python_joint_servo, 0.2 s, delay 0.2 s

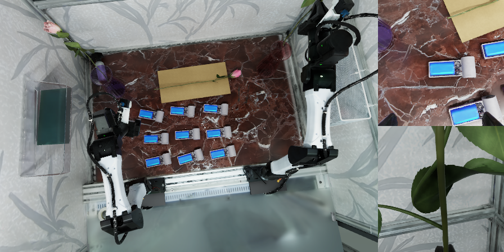R joints -9 103 112 -5 1 6, 548 -392 504, 98 -16 6, -16 -98 -10, 4. L joints 8 71 67 -56 15 23, 307 302 223, 52 -19 -83, -33 -94 1, 78. Camera 108 72 1103, 16 -2 -99, -11 -99 0
right.servo_j([-0.152, 1.795, 1.950, -0.080, 0.011, 0.097])
right.gripper.move(0.004)
left.servo_j([0.145, 1.231, 1.171, -0.972, 0.266, 0.401])
left.gripper.move(0.078)

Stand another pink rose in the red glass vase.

right.servo_j([-0.151, 1.726, 1.608, 0.190, 0.010, 0.071])
right.gripper.move(0.000)
